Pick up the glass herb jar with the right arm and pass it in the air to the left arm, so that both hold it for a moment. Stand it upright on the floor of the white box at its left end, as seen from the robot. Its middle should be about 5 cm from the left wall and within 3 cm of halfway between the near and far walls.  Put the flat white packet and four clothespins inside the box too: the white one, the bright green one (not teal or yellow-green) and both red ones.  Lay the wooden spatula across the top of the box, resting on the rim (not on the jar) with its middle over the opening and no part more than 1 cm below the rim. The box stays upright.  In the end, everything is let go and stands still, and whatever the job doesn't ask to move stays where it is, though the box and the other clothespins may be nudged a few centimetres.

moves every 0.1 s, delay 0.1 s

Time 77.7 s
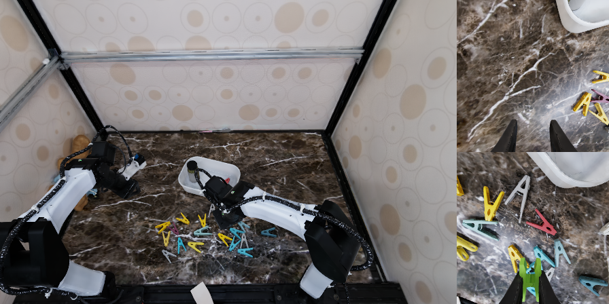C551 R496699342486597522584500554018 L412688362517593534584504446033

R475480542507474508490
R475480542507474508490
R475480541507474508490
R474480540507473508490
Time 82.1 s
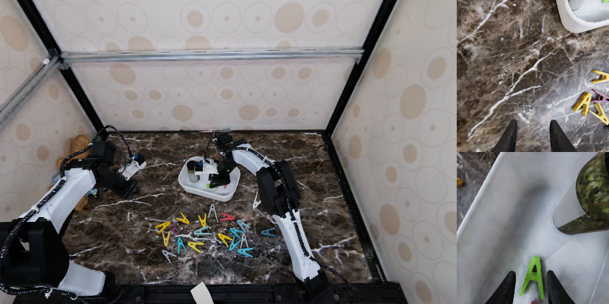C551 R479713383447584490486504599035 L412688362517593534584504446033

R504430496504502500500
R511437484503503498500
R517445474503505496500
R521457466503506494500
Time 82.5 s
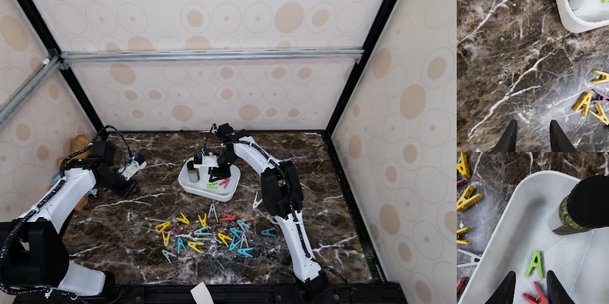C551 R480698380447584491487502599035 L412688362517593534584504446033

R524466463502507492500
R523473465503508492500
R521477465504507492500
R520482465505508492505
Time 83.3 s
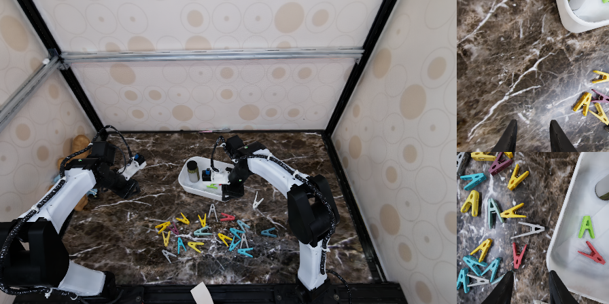C551 R494693356459591492498507600039 L412688362517593534584504446033

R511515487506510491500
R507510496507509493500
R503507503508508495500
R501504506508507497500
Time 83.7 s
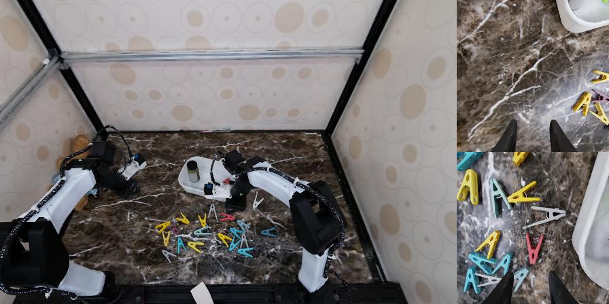C551 R497702349468595494505508600039 L412688362517593534584504446033

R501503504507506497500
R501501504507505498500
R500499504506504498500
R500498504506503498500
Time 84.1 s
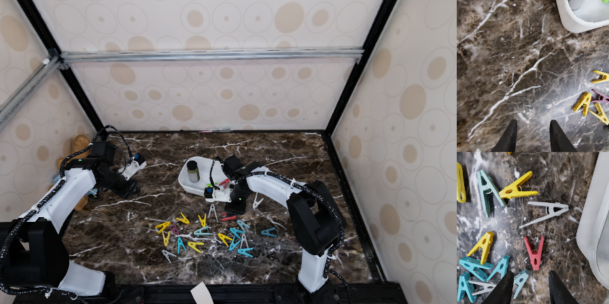C551 R498707348471596496509507599039 L412688362517593534584504446033

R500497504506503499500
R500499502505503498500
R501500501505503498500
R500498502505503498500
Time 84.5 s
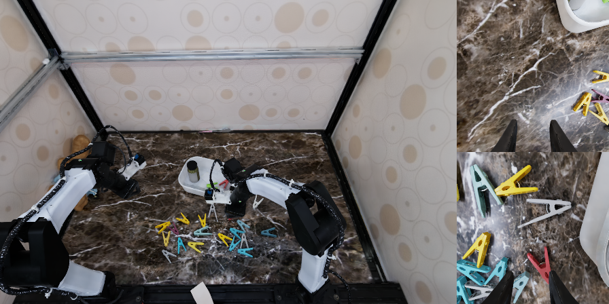C551 R498709348472596497510506599039 L412688362517593534584504446033

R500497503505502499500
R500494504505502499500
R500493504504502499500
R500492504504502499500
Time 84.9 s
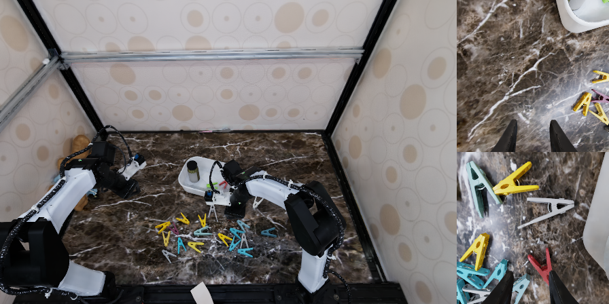C551 R498710348472596498511505599039 L412688362517593534584504446033

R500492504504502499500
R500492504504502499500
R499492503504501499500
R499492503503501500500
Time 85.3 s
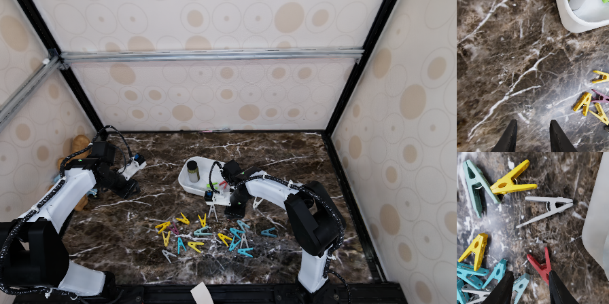C551 R498710348473596499512504599039 L412688362517593534584504446033

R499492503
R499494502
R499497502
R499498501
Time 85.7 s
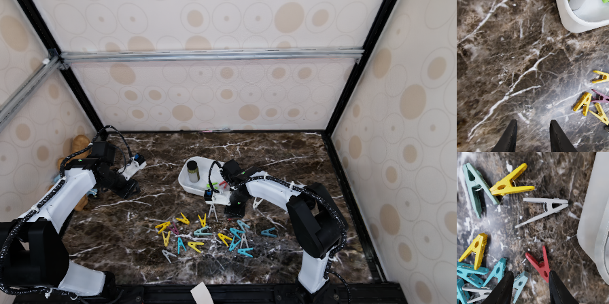C551 R498709348473596502513502599039 L412688362517593534584504446033

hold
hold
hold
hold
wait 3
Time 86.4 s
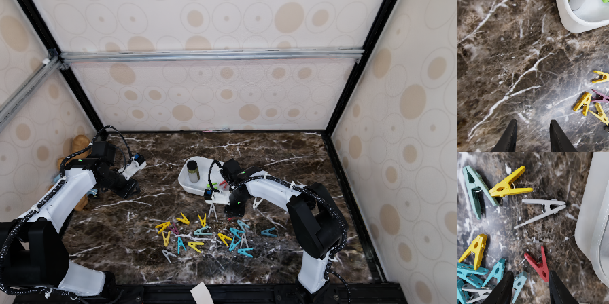C551 R498708349473596502513501599039 L412688362517593534584504446033

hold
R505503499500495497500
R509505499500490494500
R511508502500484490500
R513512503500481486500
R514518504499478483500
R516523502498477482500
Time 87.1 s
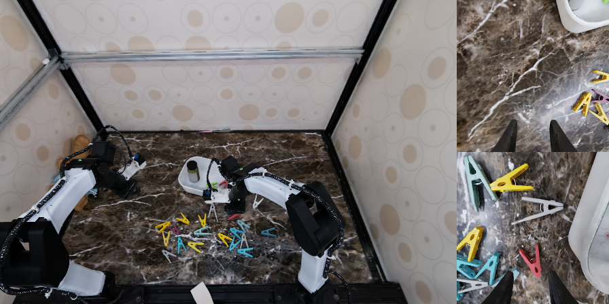C551 R499707351478598502500498600039 L412688362517593534584504446033

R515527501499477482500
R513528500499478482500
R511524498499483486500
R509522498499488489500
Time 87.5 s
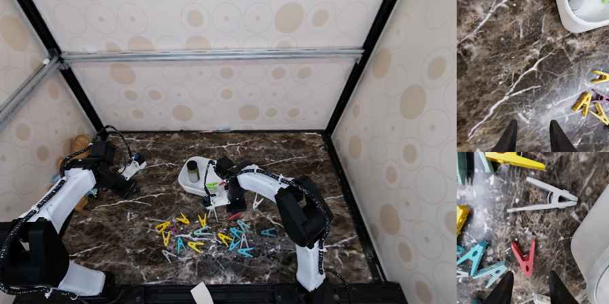C551 R501713352493600500479498598039 L412688362517593534584504446033

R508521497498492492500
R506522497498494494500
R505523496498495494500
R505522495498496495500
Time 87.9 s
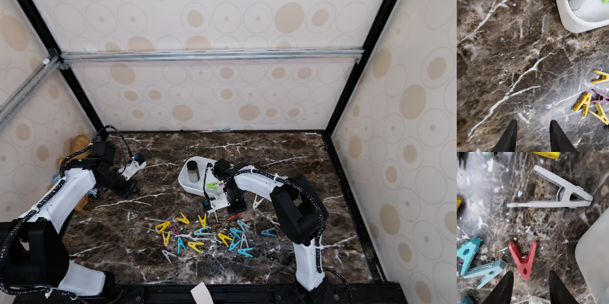C551 R502715353497600501474498597039 L412688362517593534584504446033

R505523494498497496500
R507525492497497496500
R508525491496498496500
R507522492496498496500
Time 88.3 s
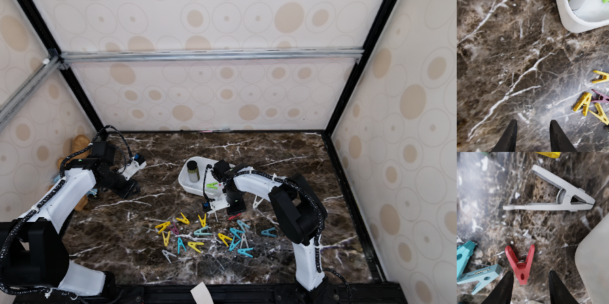C551 R502717353496600502473497596039 L412688362517593534584504446033

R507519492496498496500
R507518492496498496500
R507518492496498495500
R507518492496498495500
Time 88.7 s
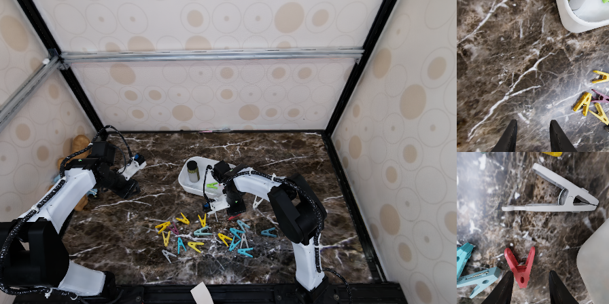C551 R502717353496600502473497596039 L412688362517593534584504446033

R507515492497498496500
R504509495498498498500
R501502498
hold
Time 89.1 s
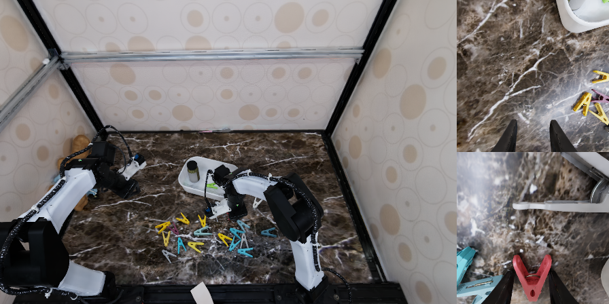C551 R504722350500600499471501596039 L412688362517593534584504446033

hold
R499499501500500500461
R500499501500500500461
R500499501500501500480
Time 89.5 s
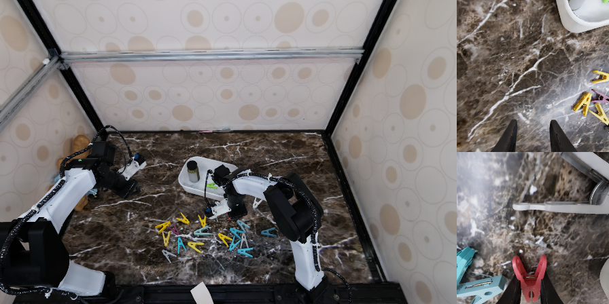C551 R503722350500600499471501596019 L412688362517593534584504446033

R500499501500501500484
R500499501500501500484
R500499501500501500484
hold
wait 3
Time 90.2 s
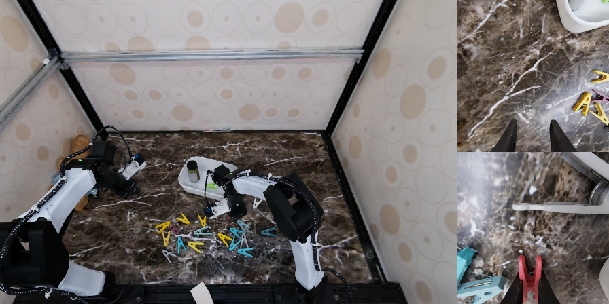C551 R503722351500600499471501596017 L412688362517593534584504446033

hold
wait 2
R502490497
R504479494500502500490
R503466495500507501490
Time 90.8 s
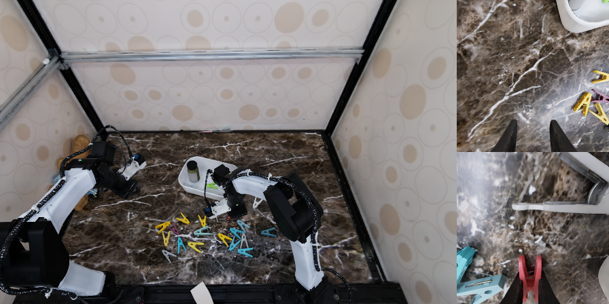C551 R504721350501600498471502596017 L412688362517593534584504446033

R502453496501512503490
R500444499502516504490
R500443498501519505490
R502447496500520505490
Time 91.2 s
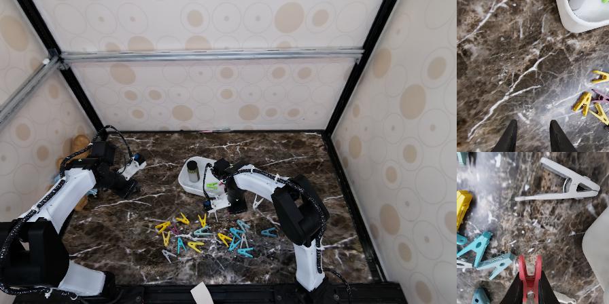C551 R503708351499600500483500599017 L412688362517593534584504446033

R502450493498521505490
R500452497498523505490
R498453503498525506490
R495464515499527506490
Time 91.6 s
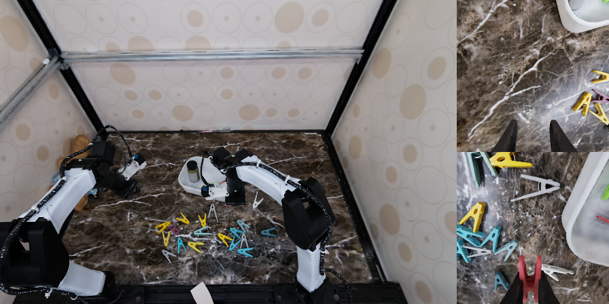C551 R502695353496600501504499600017 L412688362517593534584504446033

R493477522499527506490
R490496529498526505490
R489510531496524504490
R488514533497523504490
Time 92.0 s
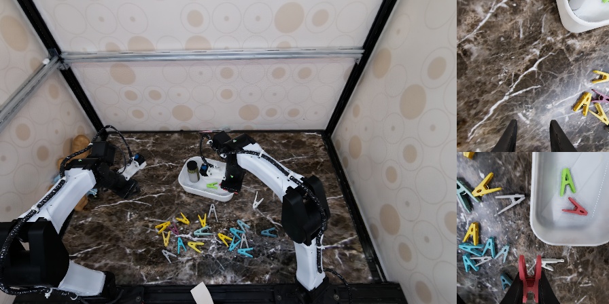C551 R499690363492600504529498596017 L412688362517593534584504446033

R488512535499522505490
R487509535500522506490
R487508536501521506490
R487509537501521506490
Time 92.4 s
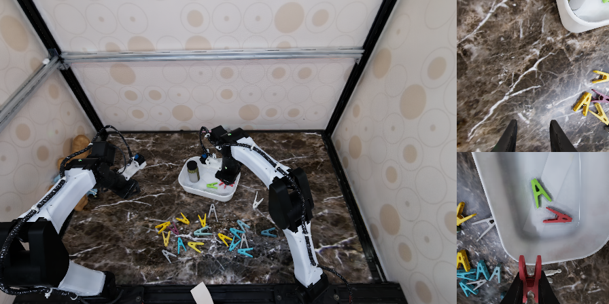C551 R495694376491599506549499587017 L412688362517593534584504446033

R487511538501521505490
R487515538501523505490
R488517537501523505490
R493513524500518503490
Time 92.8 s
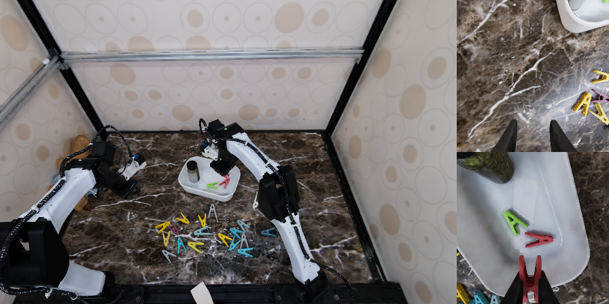C551 R491699389488599510566500575017 L412688362517593534584504446033

R496517516500516502490
R499519509501514502490
R498521509502512502490
R498517509502509502490
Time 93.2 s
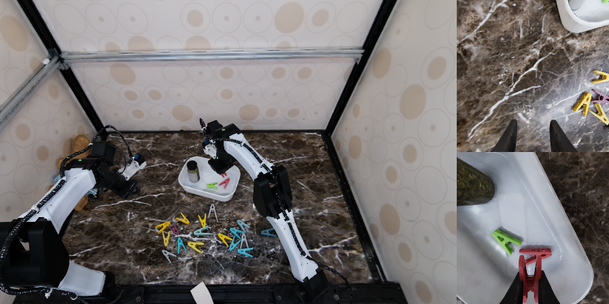C551 R490706391489599509576502566017 L412688362517593534584504446033

R496509512505506503490
R496510511505504503490
R498513508504502502490
R499509508504502502490
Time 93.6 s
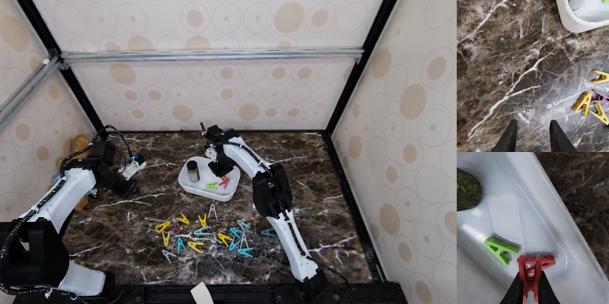C551 R490711391489599509578503562017 L412688362517593534584504446033

R498504509505501502490
R498502508505501502490
R499503507504501502490
R500503506504501502490
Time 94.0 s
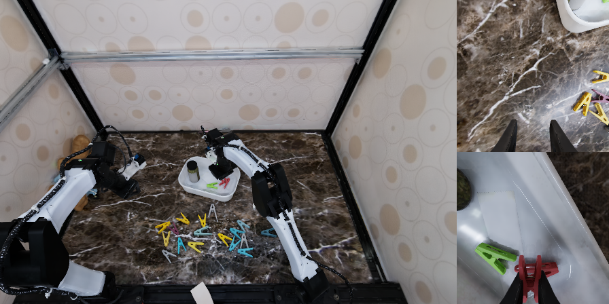C551 R490714391490599509579502562017 L412688362517593534584504446033

R499499506504501502518
R499496506504501502518
R498492508505500502516
R498492507505500502500
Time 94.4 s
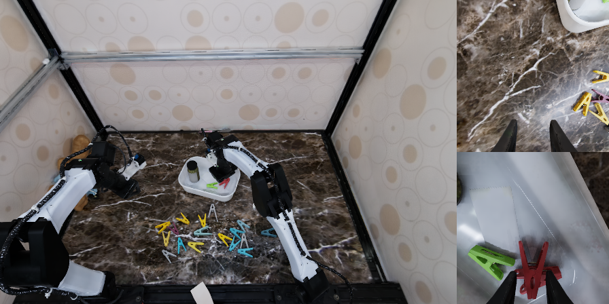C551 R490716391490599509579503561033 L412688362517593534584504446033

R499492507505500502500
R499491506504500502500
R499489505504500502500
R499487505503500502500
